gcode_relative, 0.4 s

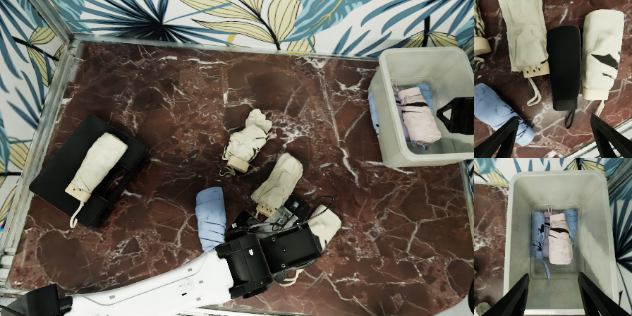R 480 -425 204, 52 8 -85, 13 -99 -1, 64. L 202 -53 98, 28 -15 -95, -56 -83 -3, 93. Camera 149 4 764, 32 3 -95, 9 -100 0

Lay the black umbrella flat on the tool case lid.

T1 G91 G1 X0.8 Y-0.1 Z-0.3 A0.0 B0.0 C0.0 S65.4
T2 G91 G1 X-1.5 Y-5.3 Z-8.7 A0.0 B0.0 C0.0 S93.6
